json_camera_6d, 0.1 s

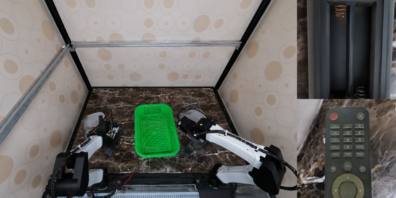R 299 212 778, 42 24 88, 65 59 -47, 73. L -234 287 887, 10 38 92, 95 25 -20, 47. Camera 881, 1 -65 -76
{"right": {"position": [0.299, 0.212, 0.778], "rotation": [0.631, -0.771, -0.086, 0.655, 0.588, -0.475], "gripper": 0.073}, "left": {"position": [-0.234, 0.287, 0.887], "rotation": [0.307, -0.892, 0.332, 0.947, 0.250, -0.203], "gripper": 0.047}}

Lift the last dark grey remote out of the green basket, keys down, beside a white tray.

{"right": {"position": [0.299, 0.212, 0.778], "rotation": [0.631, -0.771, -0.086, 0.655, 0.588, -0.475], "gripper": 0.073}, "left": {"position": [-0.234, 0.287, 0.888], "rotation": [0.307, -0.892, 0.332, 0.947, 0.250, -0.203], "gripper": 0.009}}
